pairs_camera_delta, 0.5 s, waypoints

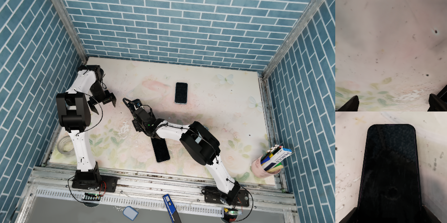R -140 40 1087, -34 -19 92, 88 -42 24, 75. L -326 -13 1058, 11 67 73, 86 -43 27, 89. Camera 988, 2 -48 -88

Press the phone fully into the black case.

R: position x=+16 y=-37 z=-55 rotation rx=-0.4 ry=+0.3 rz=-0.1 grip=-10 | L: position x=-5 y=-5 z=-10 rotation rx=+1.5 ry=-0.1 rz=+1.7 grip=+1
